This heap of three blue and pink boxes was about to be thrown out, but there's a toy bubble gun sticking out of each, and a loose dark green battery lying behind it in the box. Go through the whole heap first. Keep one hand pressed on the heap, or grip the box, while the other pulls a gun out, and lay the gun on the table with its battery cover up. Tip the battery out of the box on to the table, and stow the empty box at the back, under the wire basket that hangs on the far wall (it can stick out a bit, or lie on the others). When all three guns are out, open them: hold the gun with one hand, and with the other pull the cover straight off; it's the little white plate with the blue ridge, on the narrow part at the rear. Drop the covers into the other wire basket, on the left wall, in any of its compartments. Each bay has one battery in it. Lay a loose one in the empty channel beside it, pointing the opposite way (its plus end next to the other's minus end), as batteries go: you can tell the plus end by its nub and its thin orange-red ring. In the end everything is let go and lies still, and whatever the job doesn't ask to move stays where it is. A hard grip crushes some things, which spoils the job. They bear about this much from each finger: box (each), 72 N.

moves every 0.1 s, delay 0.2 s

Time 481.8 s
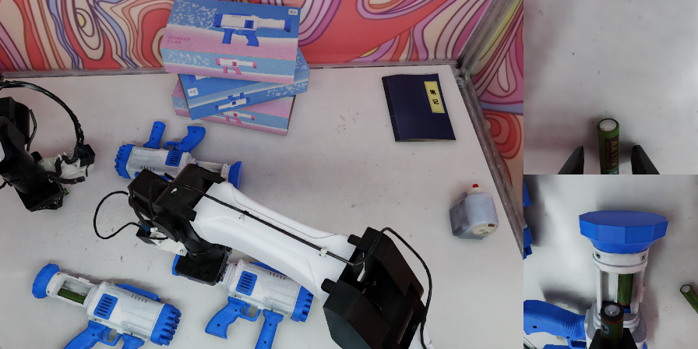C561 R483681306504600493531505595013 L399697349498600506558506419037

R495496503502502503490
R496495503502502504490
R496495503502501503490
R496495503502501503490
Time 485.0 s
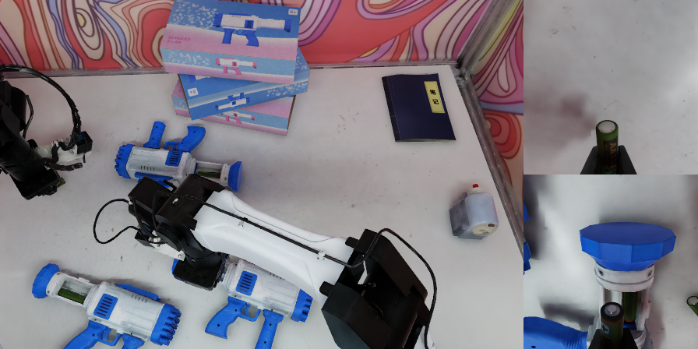C561 R481683306500600496533504594013 L400689351498600505561505421013

R500512500 L528471491498472498490
R501513500 L529477492497470498490
R500511500 L528481494498468498490
R500511500 L527482496499467498490
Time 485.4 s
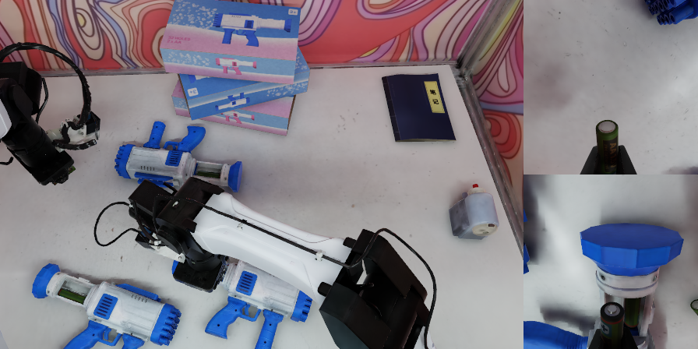C561 R481685305500600496533504594013 L409681353499600503575502433013

R501509500 L526487496498467498490
R501507500 L527490496497467498490
R501507500499500498514 L527492497497467497490
R501506500499500498509 L528495497497467497490
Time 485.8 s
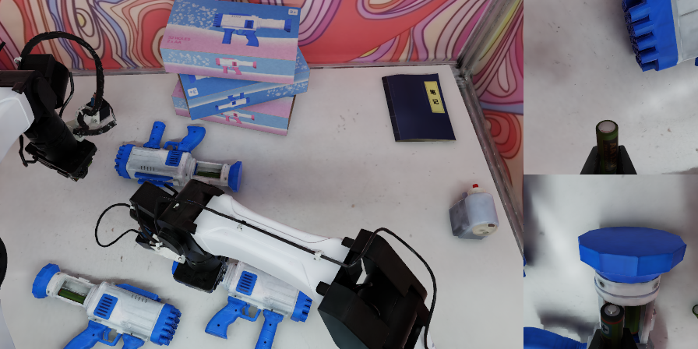C561 R480686305499600496533504594013 L418678353500600503590501456013

R501506500499500498507 L528496496497467497490
R501506500 L528494497497467496490
R501505500 L529493498498467496490
R501502500 L528493498498467496490
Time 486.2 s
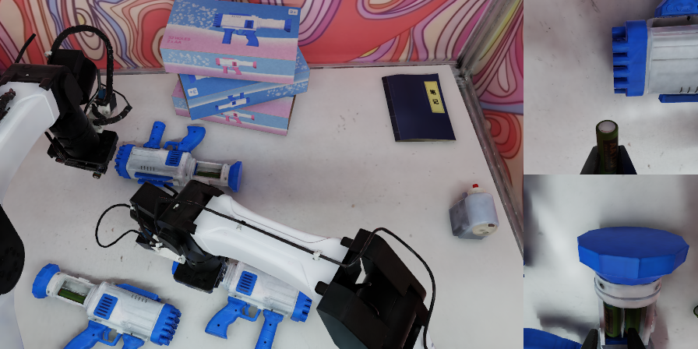C561 R480687305500600496533504594022 L427677354501600502599499483013

R500484500 L527494497498468496490
R500468501 L526495497498469496490
R500466501 L519496496498475497490
R516470497501500503500 L517495497498476498490
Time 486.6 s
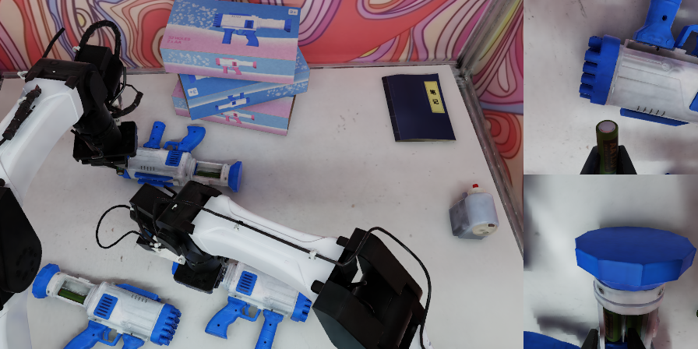C561 R480686306501600496533504594022 L436676355504600504599496512013

R534477493501501505500 L516495497499477498490
R541476492502501507500 L516495498499478498490
R538469499506501513500 L517495497499479498490
R532470505509501517500 L518495499500479498490
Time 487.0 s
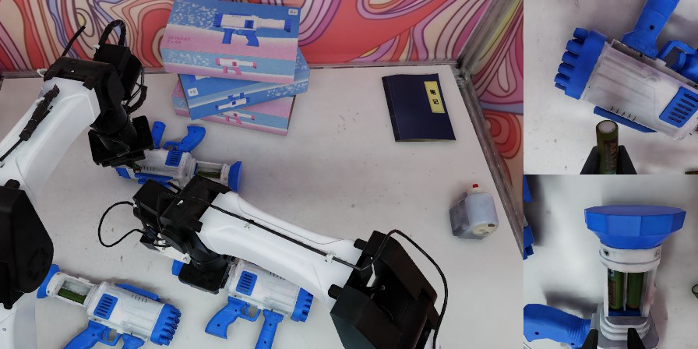C561 R486682303502600494534505594022 L443676356505600505594494533013

R535478502508501517500 L517495499499478498490
R522484503507500514500 L511495499499483499490
R521485503507499514500 L511495499499483499490
R523485503508499515500 L511496497499482499490
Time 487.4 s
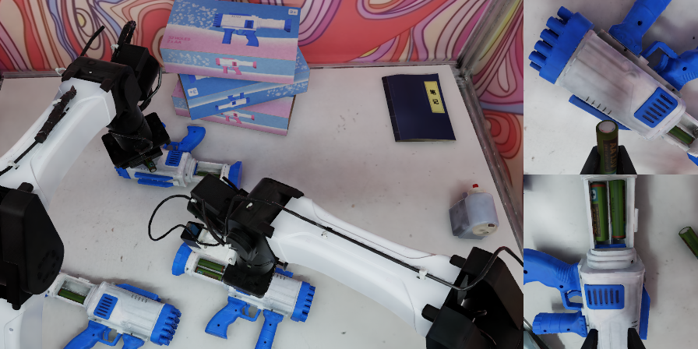C561 R500675301492600498537505593022 L449676356506600507587491549013

R534485500507499515500 L514496497499481499490
R525484502507499513500 L511496497499485500490
R522483503508499514524 L511496498500484500490
R525487501508498514524 L511496498499482500490
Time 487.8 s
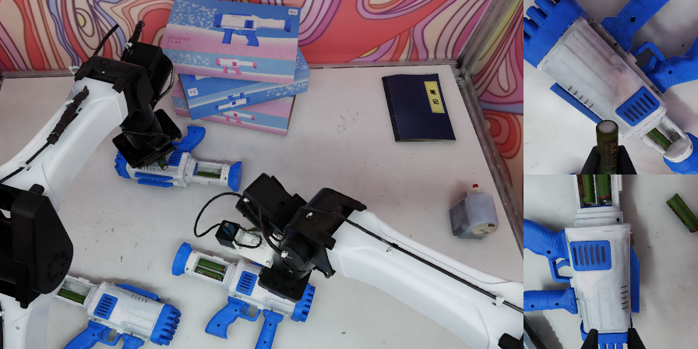C561 R511673300482598502538505592022 L454675356507599509578489561013

R534488497507499514514 L512495498500480500490
R538484499509499515500 L517495500501477500490
R535483499509498516500 L520496498500474500490
R523488498508496512500 L514496500500479501490
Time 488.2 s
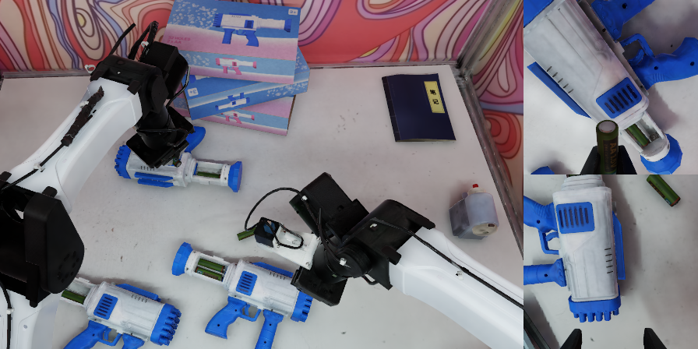C561 R522670300472596507541505591045 L460675357507599511568487572013

R517491498507496510500 L514496499500477501490
R515493497506495509500 L514496498500474502490
R510494497505496508500 L518495499500471502490
R505494499504497506500 L520495499501469502490
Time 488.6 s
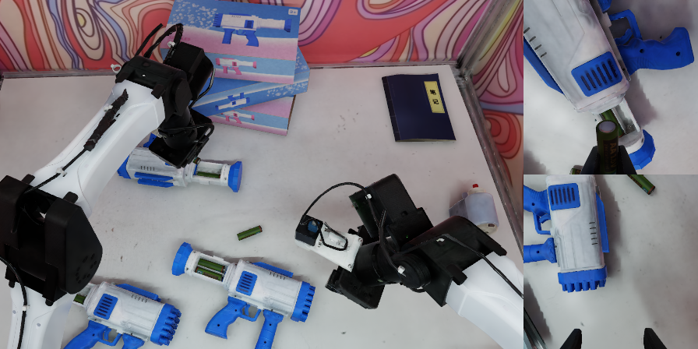C561 R532667299463592512541505591045 L468675358507599514553484584013

R497496498503496504500 L515503497500473502490
R497498497502496503500 L507509495498478503490
R498498498502497503500 L500511497498482503490
R498498498502498503500 L496507500499487503490
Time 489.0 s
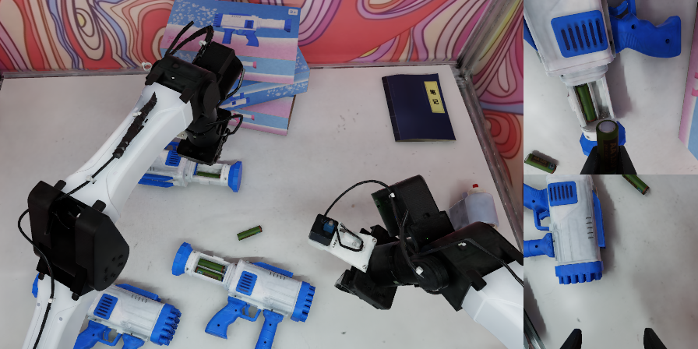C561 R535666299460590514541504591045 L478675359505598518531481593013

R498498498502498502500 L492506500499491503490
R498498500 L493504500500494503490
R499498502 L493504500500496503490
R499499502 L494507500500497503490
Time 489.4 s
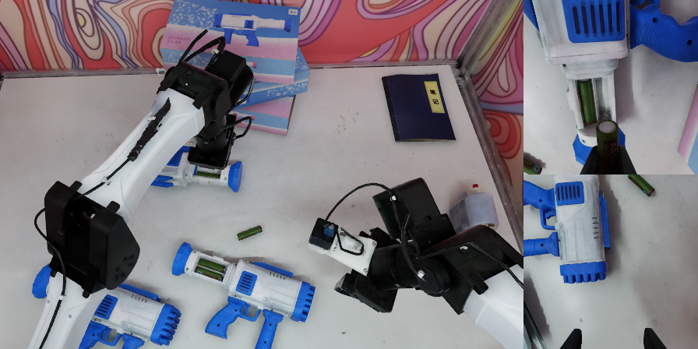C561 R534666298458590513539504592045 L480678358502598517521483596013

R499500502 L493510500499498503490
L493512499498498504490
L492509499499498503490
L492506498499498503490
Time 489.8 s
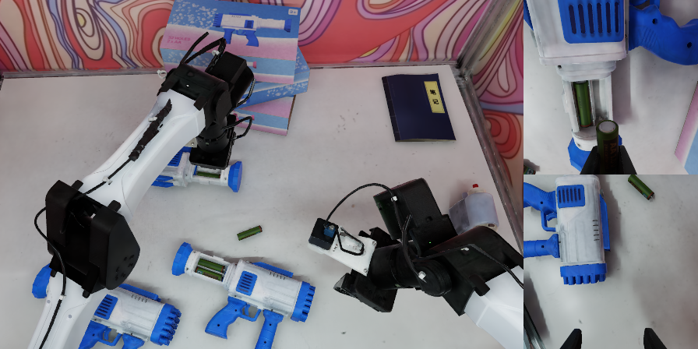C561 R534666299457589514538504592045 L480680359502598518519482596013

L492503498499499503490
L493497499
L493496499
L493496499
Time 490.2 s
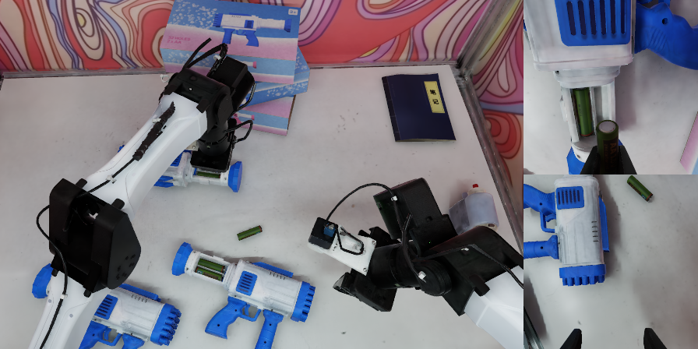C561 R534666299457589514538503592045 L480683359501598517519483597013

L494496498
L495496498
L497497498
L498497499
L499497499
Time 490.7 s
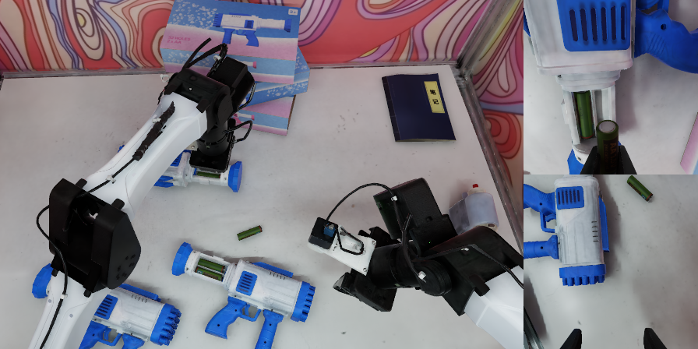C561 R534666299457589514538503592045 L479683359499598517519483597013

L500497500
L500497500
L500497500
L500497500
L500497501
L501497500
L500497500
L500497500
L501497500
L500497500
L500497500
L500497500
L501497500
L500498500
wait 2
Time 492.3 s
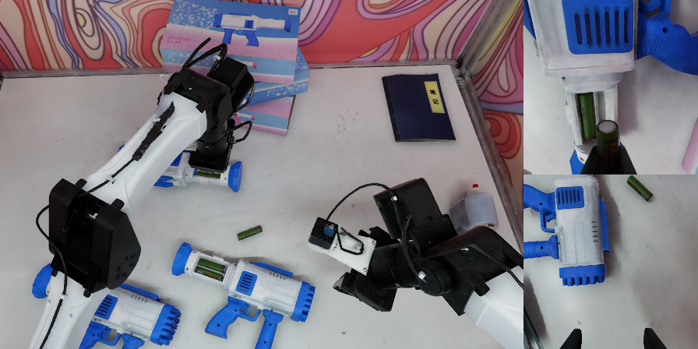C561 R534666299457589514538503592045 L479682359499599517519483597013

hold
L499503499
L500503499
L500503499
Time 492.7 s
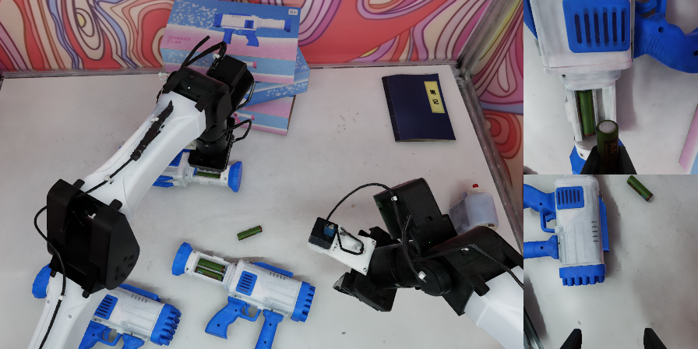C561 R534666299457589514538503592045 L479681359499598518519483597013

L500502500
L499497498500506501490
L497491495500513503490
L491488489500520504490
L486483487500524504490
L488484491501520503490
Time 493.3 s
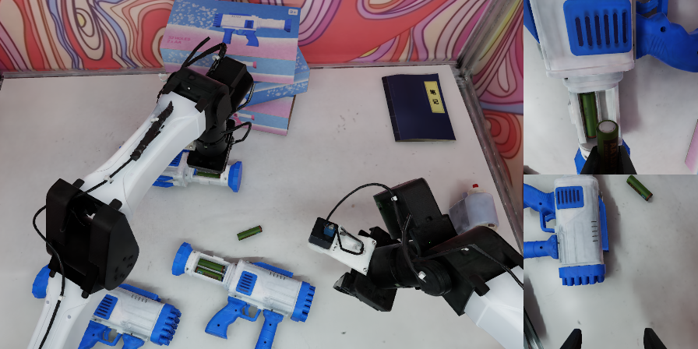C561 R534666299457589515538503592045 L478682358499599517522484596013

L494487500503537504490
L498496505502554508490
L499503504500570512490
L500503505500578513490
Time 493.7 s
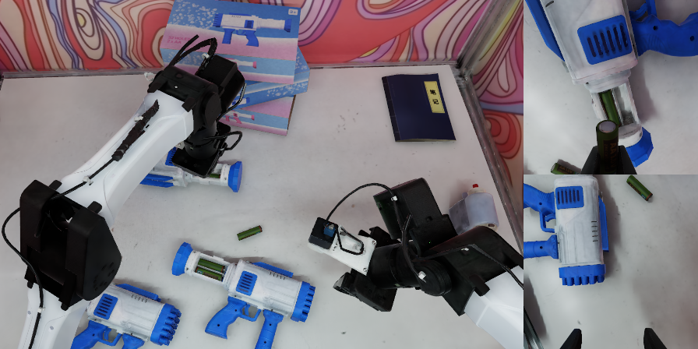C561 R534666299457589515538503592045 L475676354499599516549487586013

L500502505500582514490
L500503505500584514490
L500503505500584515490
L500503505500585515490
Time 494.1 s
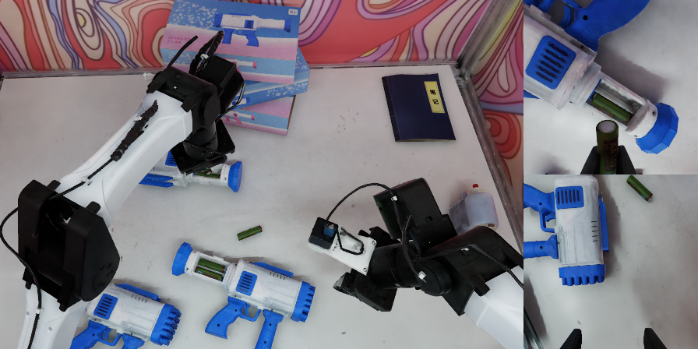C561 R534666299457589515538503592045 L475676355499599514594496533013

L500503505500585515490
L500503505500586515490
L500503505500586515490
L500503505500586515490
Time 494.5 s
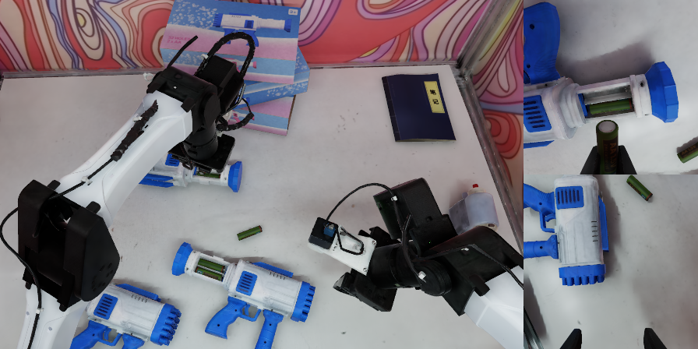C561 R534666299457589515538503592045 L476676356498599513589507455013

L501505510501570510490
L502507515501555506490
L503510518501540502490
L504512520501530500490
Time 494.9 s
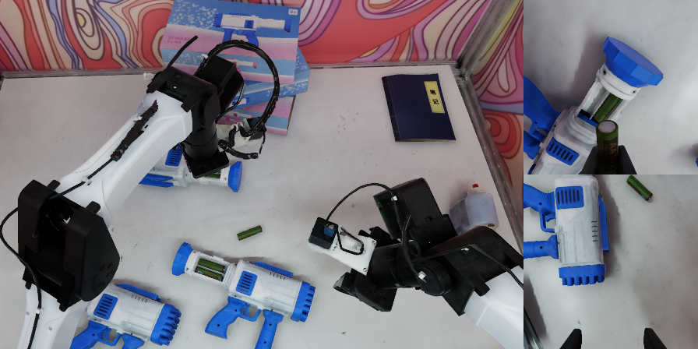C561 R534666299457589515538503592045 L478676356497599513539513409013

L505518517500524500490
L506521513499519499490
L508521511499519499490
L509520511499521497490
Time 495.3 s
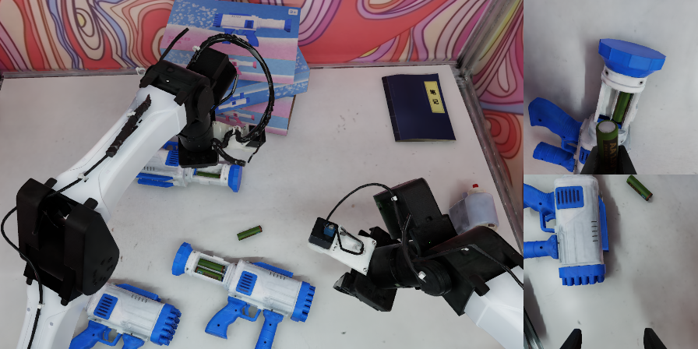C561 R534666299457589515538503592045 L477676359499599514505514401013

L508518510500517497490
L507518510500513497490
L507518509500509497490
L506518506499506498490
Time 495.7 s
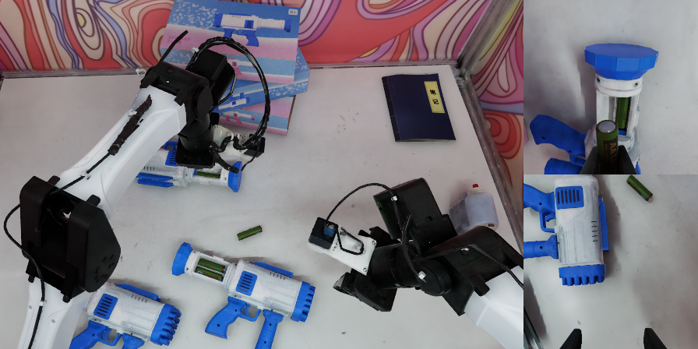C561 R534666299457589515538503592045 L478677360501599514488514402013

L505519505498504498490
L505518504498503498490
L504518504498502498490
L504518504
